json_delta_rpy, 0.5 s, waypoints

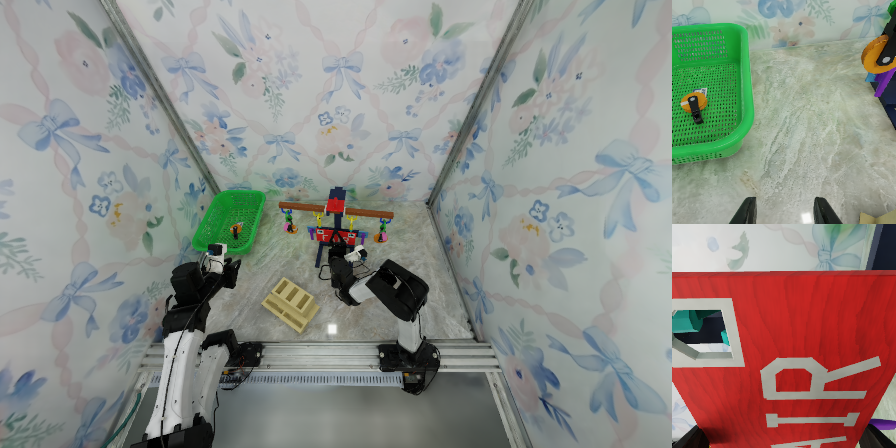R 383 -52 170, 100 8 0, 0 2 -100, 80. L 250 299 225, 89 -16 -42, -18 -98 -1, 33. Camera -121 -56 898, 63 0 -78, 0 -100 0

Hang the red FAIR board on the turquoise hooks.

{"right": {"position": {"x": 9.9, "y": 1.9, "z": -21.8}, "rotation": {"roll": -1.5, "pitch": 0.5, "yaw": 0.5}, "grip": 0.79}, "left": {"position": {"x": 0.0, "y": 0.0, "z": 0.3}, "rotation": {"roll": 0.0, "pitch": -0.1, "yaw": -0.1}, "grip": 0.37}}
